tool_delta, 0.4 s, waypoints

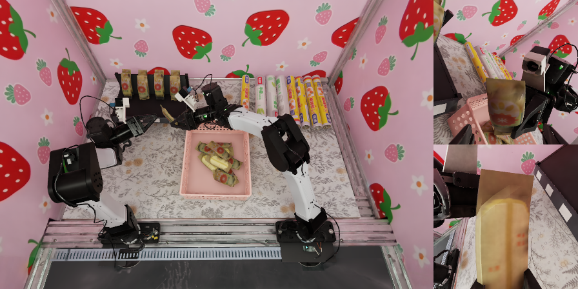R -163 728 532, -95 30 -8, 12 60 79, 31. L -242 696 530, 82 0 57, 35 -79 -51, 64. Camera 889, -1 86 51, 100 1 0

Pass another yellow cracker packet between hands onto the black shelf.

R502498503506502498498 L495501500500501499501
